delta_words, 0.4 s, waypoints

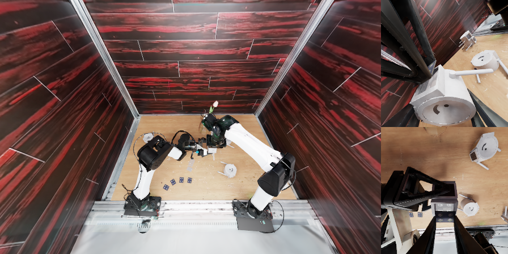R 134 601 338, 1 99 15, 100 -1 -6, 32. L 131 660 363, 100 1 -6, -4 73 -68, 72. Camera 795, 0 78 63, 100 1 0

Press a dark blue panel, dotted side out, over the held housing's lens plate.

R left 1 down 2 away 7 tipaway 2 ccw 1 tipleft 1 close 7 L right 0 tipaway 0 close 41
